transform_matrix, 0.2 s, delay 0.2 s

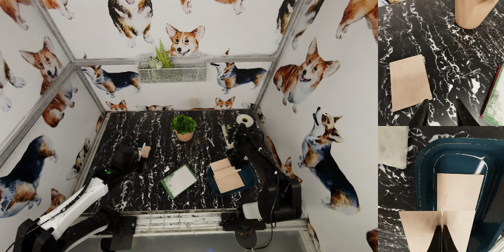R 238 -285 120, 6 -2 -100, -96 -29 -5, 2. L 277 182 138, 68 -27 -68, -37 -93 -1, 35. Camera -128 -49 884, 64 -1 -77, -3 -100 -1
right matrix: 0.290 -0.955 0.057 0.238 -0.956 -0.292 -0.021 -0.285 0.037 -0.048 -0.998 0.120; gripper: 0.002
left matrix: 0.632 -0.373 0.679 0.277 -0.260 -0.928 -0.267 0.182 0.730 -0.008 -0.683 0.138; gripper: 0.035

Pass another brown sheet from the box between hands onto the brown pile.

right matrix: 0.378 -0.926 0.007 0.230 -0.925 -0.378 -0.028 -0.157 0.028 0.004 -1.000 0.125; gripper: 0.000
left matrix: 0.497 -0.697 0.517 0.227 -0.485 -0.717 -0.500 0.109 0.720 -0.002 -0.694 0.167; gripper: 0.036
